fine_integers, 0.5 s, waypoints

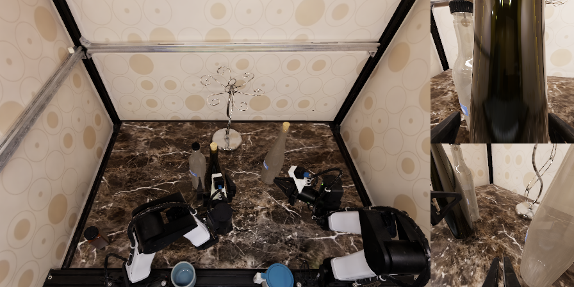R 316 -174 140, 59 79 -16, 80 -60 -1, 7. L 316 64 151, 98 20 -1, 19 -98 -5, 95. Camera -127 54 899, 63 0 -77, 1 -100 0
31592,-17431,13998,-18161,-9001,-15335,705,31552,6417,15113,-21131,-1571,-20808,9460

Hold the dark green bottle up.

31608,-17497,14025,-18174,-8937,-15421,608,32833,6270,15350,-21267,-1582,-21189,9460
